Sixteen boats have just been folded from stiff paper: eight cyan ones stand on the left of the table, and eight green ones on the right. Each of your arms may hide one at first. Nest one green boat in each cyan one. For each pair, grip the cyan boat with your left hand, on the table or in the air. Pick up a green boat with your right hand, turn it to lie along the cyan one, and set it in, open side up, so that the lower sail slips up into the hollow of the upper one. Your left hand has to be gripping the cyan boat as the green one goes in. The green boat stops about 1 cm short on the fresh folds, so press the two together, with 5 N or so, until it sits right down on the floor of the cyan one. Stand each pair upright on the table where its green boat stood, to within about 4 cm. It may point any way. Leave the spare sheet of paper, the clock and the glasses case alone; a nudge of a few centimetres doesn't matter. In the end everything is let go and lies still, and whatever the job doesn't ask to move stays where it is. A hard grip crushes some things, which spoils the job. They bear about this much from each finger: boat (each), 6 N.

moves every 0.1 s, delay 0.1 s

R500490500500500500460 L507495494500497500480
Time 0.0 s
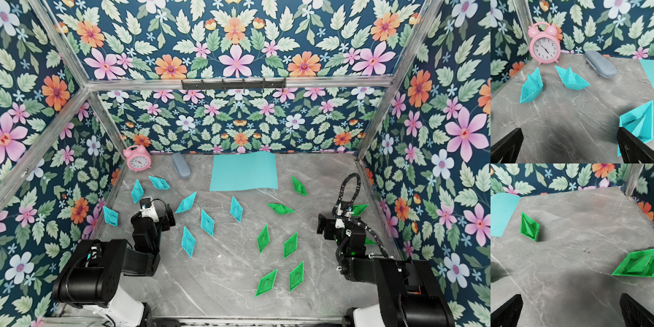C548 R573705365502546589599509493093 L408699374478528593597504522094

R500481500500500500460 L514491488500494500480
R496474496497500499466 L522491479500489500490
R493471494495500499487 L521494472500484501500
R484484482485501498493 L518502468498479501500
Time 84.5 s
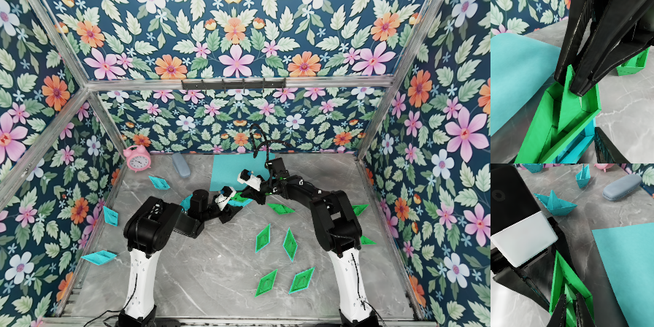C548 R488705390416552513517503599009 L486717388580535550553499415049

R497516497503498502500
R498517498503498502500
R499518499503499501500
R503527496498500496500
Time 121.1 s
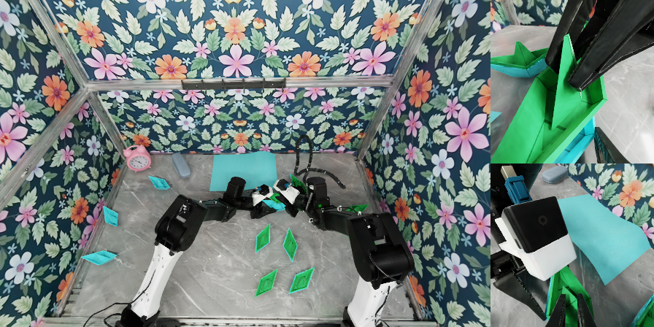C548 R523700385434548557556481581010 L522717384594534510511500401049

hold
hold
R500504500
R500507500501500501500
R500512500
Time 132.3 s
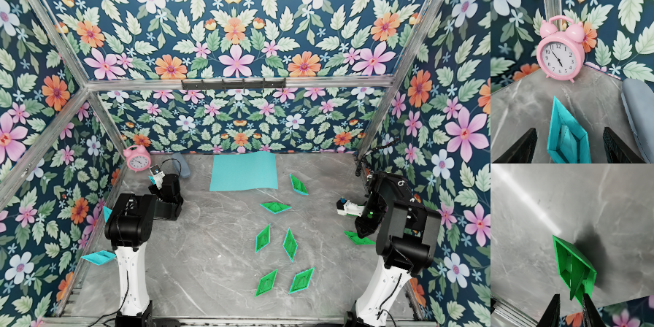C548 R597711348494597477568521571021 L398708415441527576579500562067

R499512501 L500520498
R499512500 L500519498
R499512500 L500518498
R499513499 L500519498
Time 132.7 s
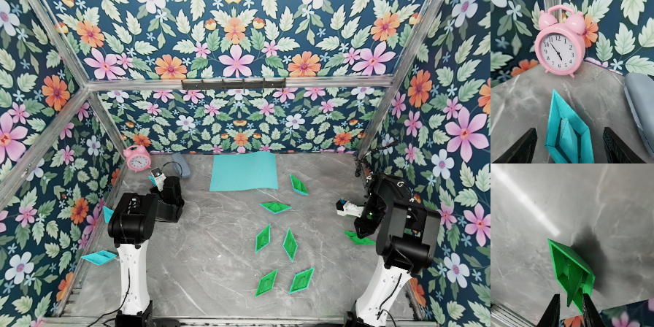C548 R597712349494597478568520571021 L398712415441527576579500562067

R499512500 L500517498
R499511499 L500514498
R499510499 L500511498
R498510499 L500509499
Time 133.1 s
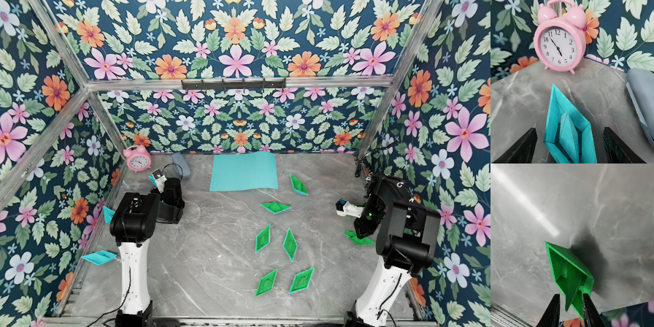C548 R597713349495598479568519571021 L398714414441527576579500562067

R498510498497500501500 L500510498
R498509498497500501500 L500509498
R498508498 L500506499
R499504499 L500503499
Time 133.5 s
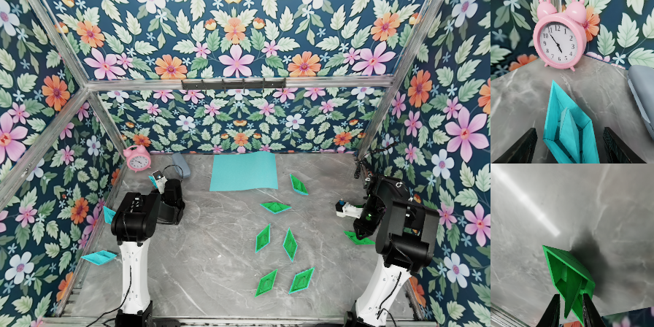C548 R597715349494597477568521571021 L398716414441528576579500562067

hold
hold
hold
hold
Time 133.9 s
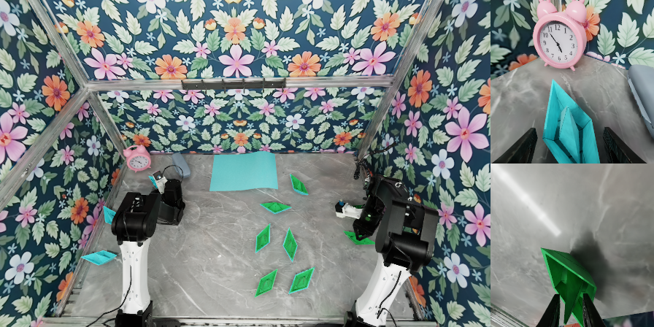C548 R597715348494597477568521570021 L398716414441527576579500562067

R500500500500500500488 L500501499499500500481
R500500500500500500488 L500501499499500500481
R500502501500500500494 L500501499499500500490
R500505501
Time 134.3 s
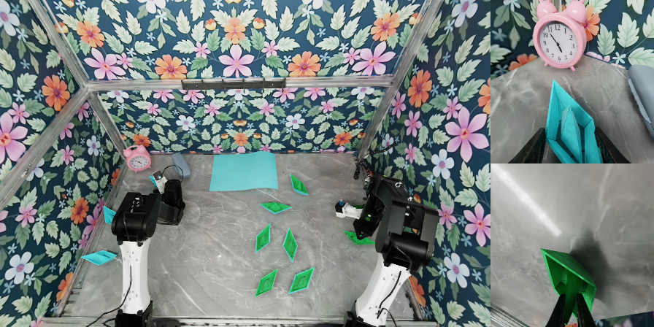C548 R597715348494597477568521570010 L398716414441527576579500562049

R500498501 L501498499
R499492500 L502494498499501500500
R496479501500502500500 L512488493499505500500
R492467502500503500500 L523482487499509500500
R484458504501506500500 L534481482499513500500
R475454505501508500500 L542479483501516500500
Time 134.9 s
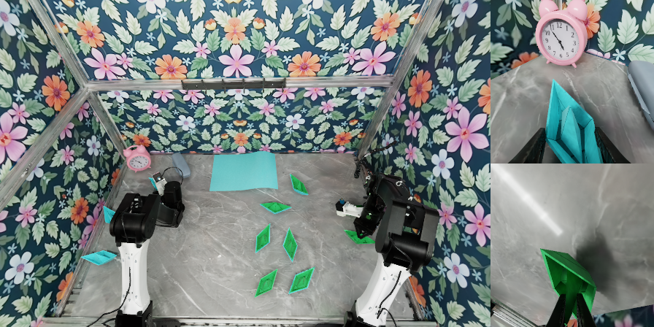C548 R596713348493597476569522569010 L399716412442529576579501561049

R465455504501511500500 L546479485503518500500
R460457504501514500500 L545479485504518500500
R457463504501517500500 L544479486505518499500
R456468504501519501500 L544479486506519499500
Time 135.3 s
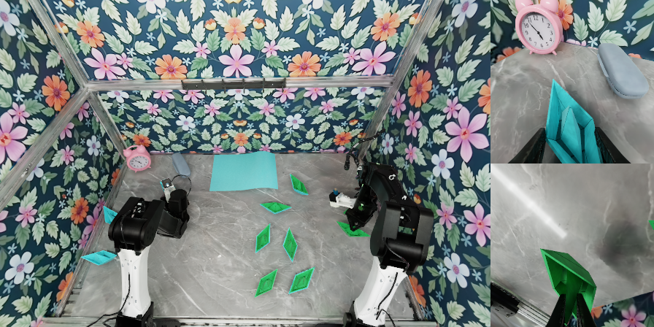C548 R586703352492597476574522563010 L413716403455532584589503546049

R456472506502520501500 L545479486506519499500
R455474507502520500500 L545479485506519499500
R455476508503520500500 L546479485506519499500
R454477509504521500500 L546479484506518499500
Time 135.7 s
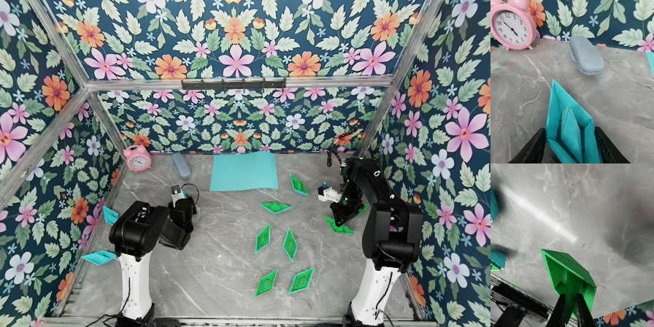C548 R573699354489596476583522551010 L425716396471533590595502530049

R454480509503521501500 L546480484506518499500
R455481511504521501500 L546480484506518498500
R454482512504521501500 L545481483505518498500
R454485512504521501500 L545481483505518498500
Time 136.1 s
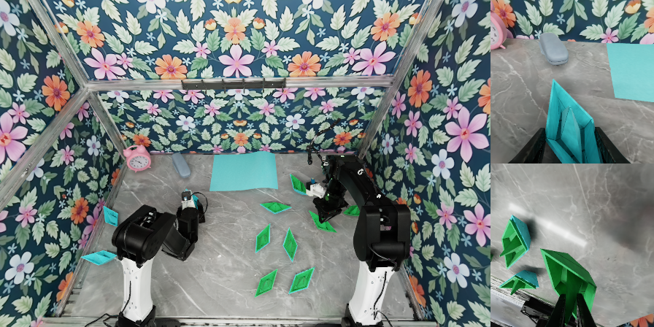C548 R559697356486597478591521537010 L439715389487533594599502514049

R454488514504521501500 L545481482505518498500
R454490516504522501500 L545482481505518498500
R454492517504522501500 L545483480505518498500
R453495517503521501500 L545483480505518498500
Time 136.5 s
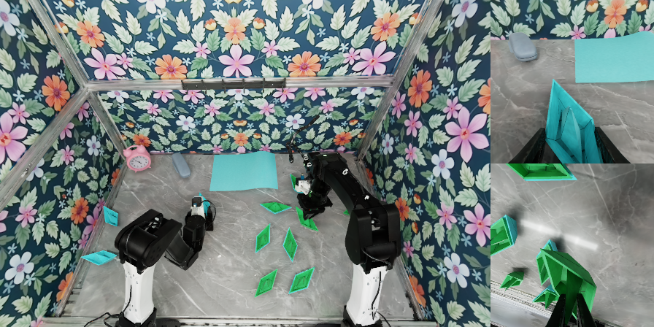C548 R545694358484597482596520521010 L451715382503533594600501497049

R453496517503521501500 L545483480505518498500
R452495518503521502500 L545483480505518498500
R453494518503521502500 L544483480505518498500
R453493518503521502500 L544484479505518498500
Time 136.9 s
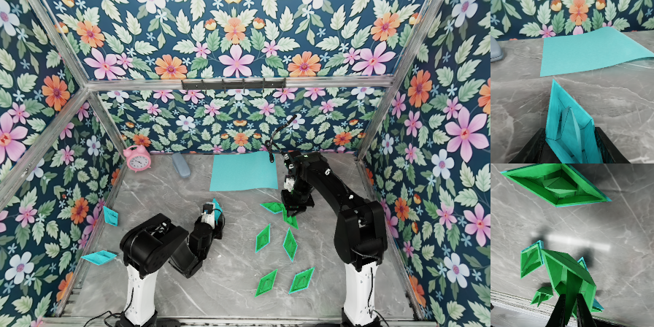C548 R530695361482597485598519504010 L464715375519532593598501480049

R453494517503521502500 L543487479504518497500
R457494516503519501500 L540489480504517497500
R466494514503516501500 L531490485504513498500
R472494513503514501500 L525495487503511498500
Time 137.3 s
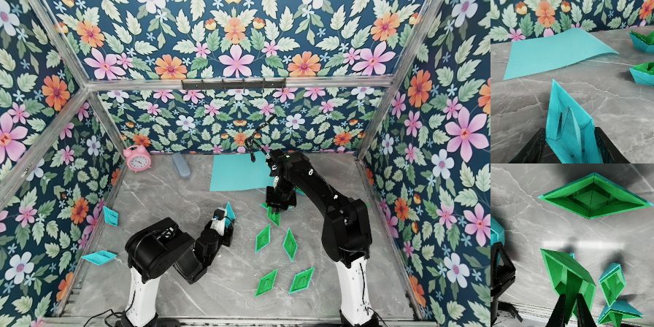C548 R517695364480597488598519488010 L477713369534531589593500464049

R477495512503512501500 L521500489502509499500
R479495511504511501500 L519503489502509499500
R480496510504509501500 L517502491502508499500
R484495509504507501500 L514497494502507499500
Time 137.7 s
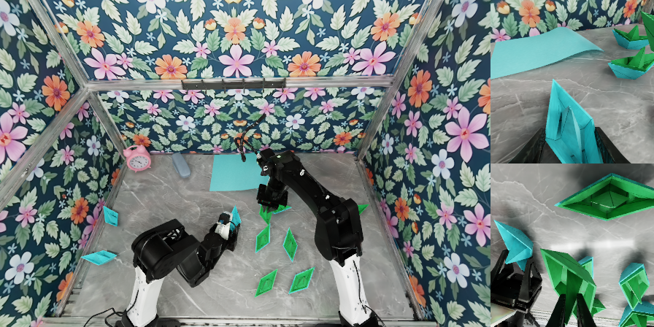C548 R510695365479597490596518477010 L481715365540531587591500458049

R487496511504505501500 L512496496503505499500
R488498511504504501500 L511499496502505499500
R488499511504504501500 L511501496502505499500
R487500509504504501500 L510503497502504499500
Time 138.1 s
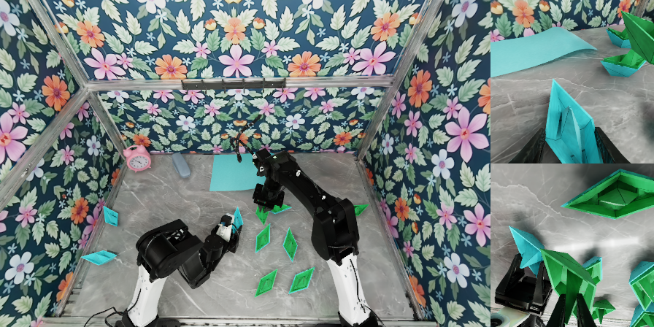C548 R508696366479597490594518473010 L483716364542529586590500456049

R487499509505503501500 L510504496501504500500
R489497510505502501500 L509504496500504500500
R492496510505502501500 L506504496499504501500
R494496510505501501500 L505504496499504501500
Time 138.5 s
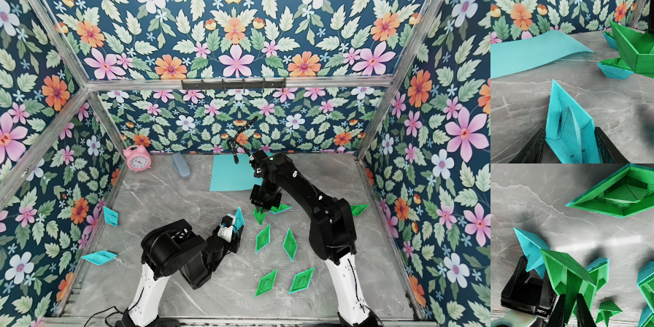C548 R505697366479597490594518470010 L484716364543527586589499455049

R495495509505501501500 L505504496499504502500
R495494508505501502500 L505504496499504502500
R495495508505501501500 L504504496499503502500
R495494507504500501500 L503504497
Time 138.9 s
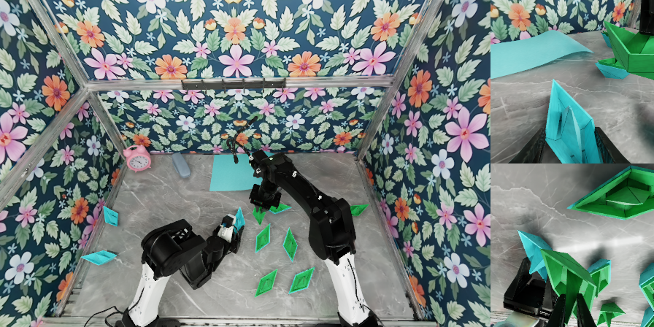C548 R505697367478597491594518469010 L485716364544527586589499454049

R497495505503500501500 L502504497
R498496503 L501504498
L500504498
L500504499
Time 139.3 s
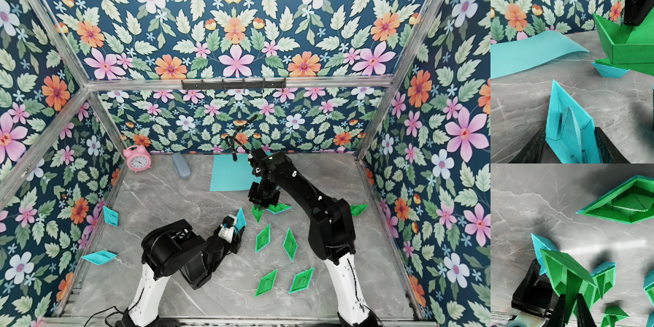C548 R504696368477597494593521470010 L486716364546527585588500453049

L499504499
L499504499
L499504499
L499503499
L499504499
L499504499
L499503499
L499503499
R489499497 L499503499
R477499495 L499503499
R478498496 L499503499
R476501496500502500500 L499503499
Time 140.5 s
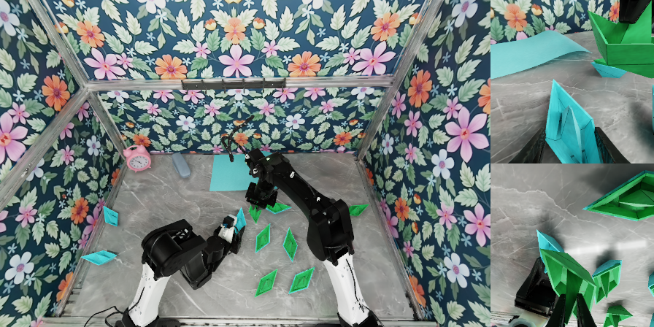C548 R500695368476597496593521471010 L486716364546527585588500452049

R481504497498504499500 L499503499
R484505499498505499500 L499503499
R484504499498505499500 L499503499
R488504498498505498500 L499503499
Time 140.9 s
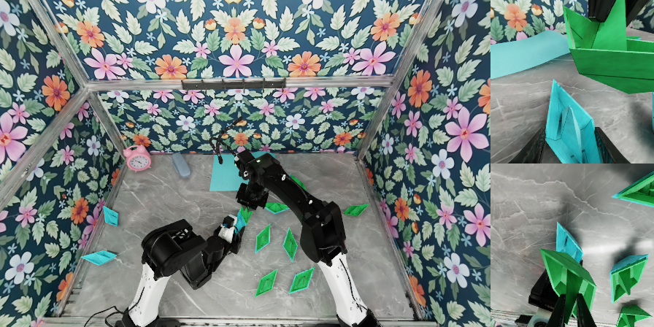C548 R493694366476597496593522470010 L486716364546527585588500452049

R489504499498505498500 L499503500
R493505499498504498500 L499502500
R494507498498505498500
R495507498498506498500
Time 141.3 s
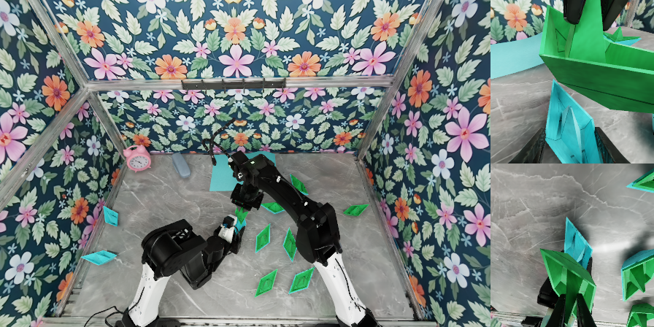C548 R489694366476597497592522466010 L486716364546527585588500452049

R496507499499505499500
R497508499499505499500
R498510500499505499500
R498508500500504499500
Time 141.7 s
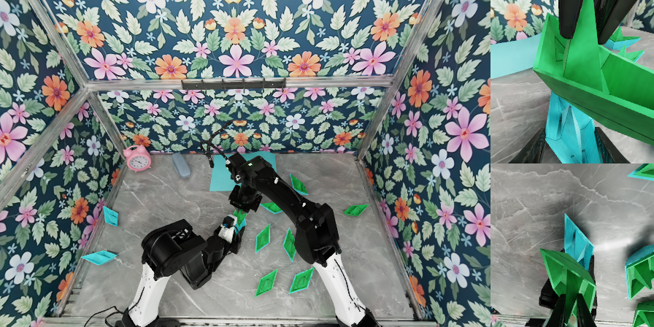C548 R488696365477597497590520462010 L486716364546527585588500452049

R498505501
R498502502
R499499502
R499498503
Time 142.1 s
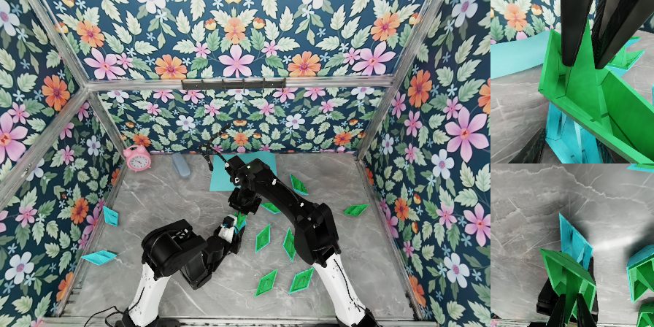C548 R487698364478597496589519460010 L486716364546527585588500452049

R499498502
R500497502
R500497502
R500497501
R500497501
R499497501
R500497501
R500497501
R499497500
R499498500
R499502501
R498506501
R498511500
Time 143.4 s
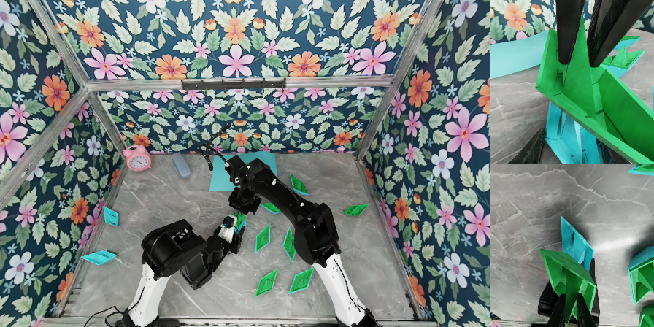C548 R487698365478597497589520459010 L486716364546527585588500452049

R499516499
R499519499
R498518500
R497517501
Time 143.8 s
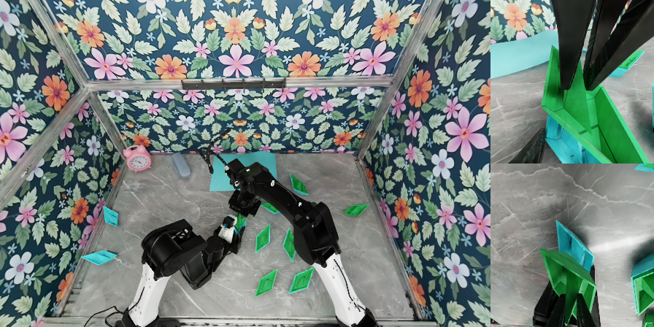C548 R487703365478598497589519459010 L486716364546527585588500452049

R497516501
R497515501
R498517500
R498518500
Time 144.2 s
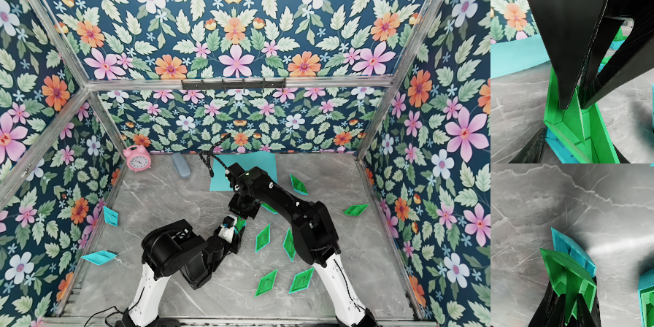C548 R487707365478597497589519459010 L486716364546527585588500452049

R499518500
R503522497498500498500
R508527494496500496500
R511530491494501493500
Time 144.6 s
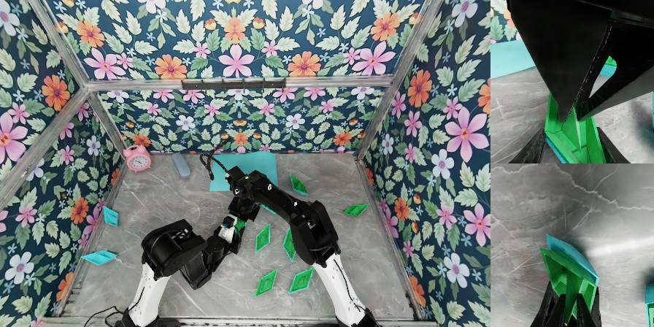C548 R486711365477597498589520459010 L486716364546527585588500452049

R514534489493501492500
R514532489493501492500
R514531489493500492500
R514529490493500492500
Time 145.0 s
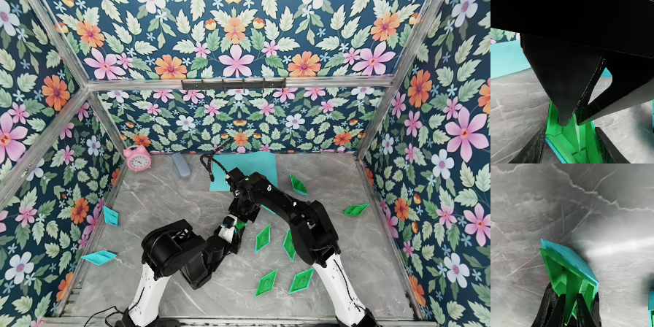C548 R486713365477597498589520459010 L486716364546527585588500452049

R514529489493500492500
R507515494496500496500
R500501500500500501500
hold
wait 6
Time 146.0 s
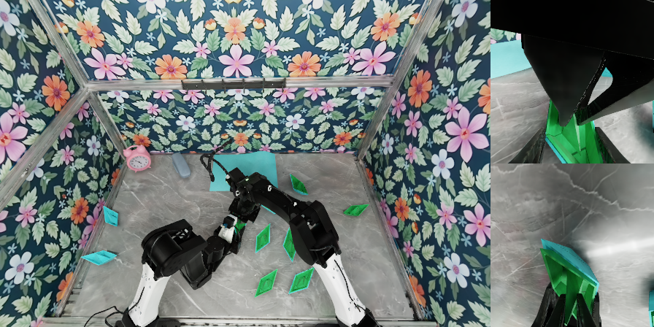C548 R486713365477597498589521459010 L486716364546527585588500452049

hold
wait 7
R500492499499500499540 L500500499500500500525
R500483499499500499540 L500499498500500500525
R500483500500500500540 L496489491503500497514
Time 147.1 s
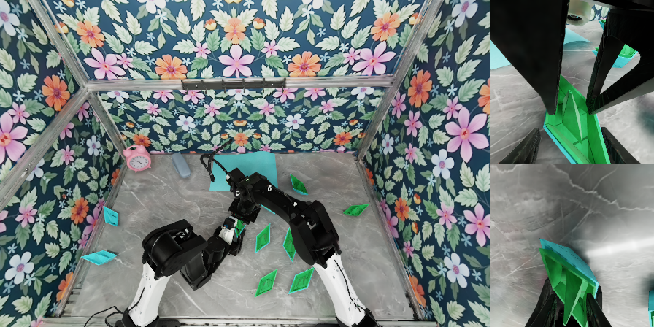C548 R487713364477597498589520459038 L485720362545533583588501452066

R499486502501500500526 L494481484506500495500
R500491501502496496517 L487473476507499496500
R499491502504491492500 L483464475507497496500
R498491503506489491500 L482459481507496495500
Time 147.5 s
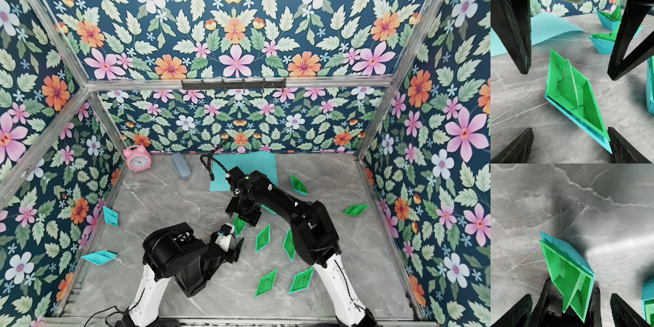C548 R487711364478597497589519459074 L482722356546535582587500451074

R499497500507486487500 L478453492509492494500
R502502497507484484500 L475445501511488491500
R503502499507486486500 L480445507512488490500
R503506501508486487500 L480447514513486489500
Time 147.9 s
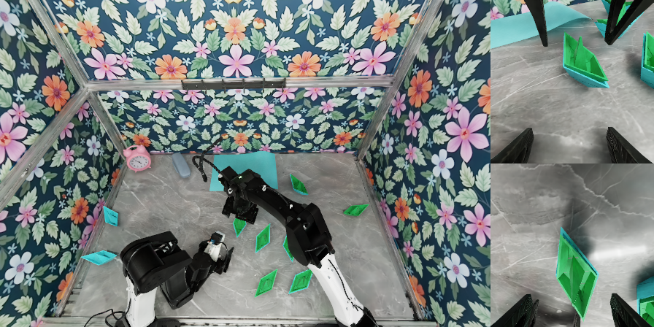C548 R485710364488599501595512472074 L472718346541541581588504453074

R504509502508486488500 L479454518512485490500
R503512504509487488500 L476458520511484491500
R502511503506490491500 L484459518511487490500
R501511503505493494500 L488460518512489489500
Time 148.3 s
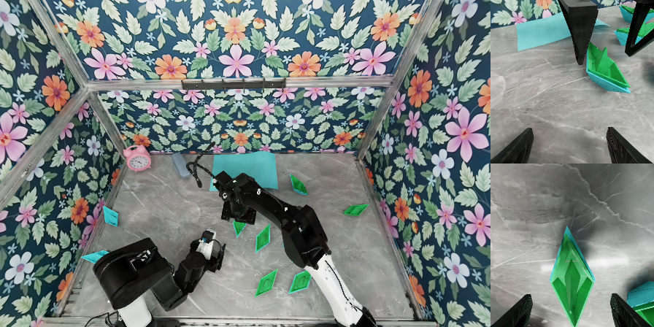C548 R486712364497600506599504484074 L465714347532541585593506462074

R500510504503496496500 L489462516511490490500
R500510504503498497500 L488462517512490490500
R498508505503498498500 L491459517513490489500
R498509504503498499500 L492460517513491489500
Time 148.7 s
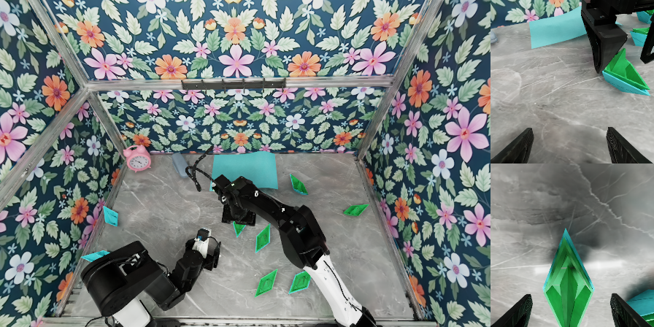C548 R487715364500600507599501487074 L460713348527542587595506468074

R498508503502498499500 L493461516513491489500
R498509503 L493460516514491489500
R497507504 L494460516514492489500
R498507504 L495460516514492489500
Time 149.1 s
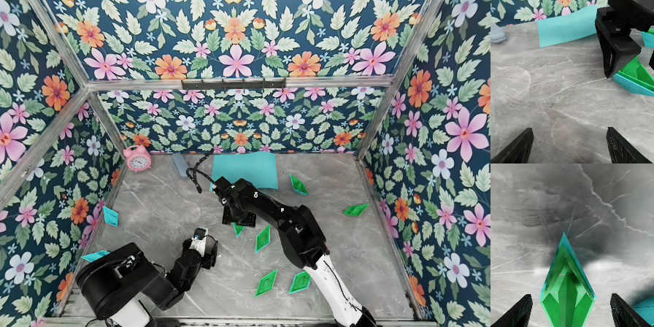C548 R487718364500600508599501488074 L457713349523543588596507472074

R499506503 L498459516514493489500
R499504503 L501460516514495489500
R499503503 L502460516514495489500
R499502502 L503461515514495488500
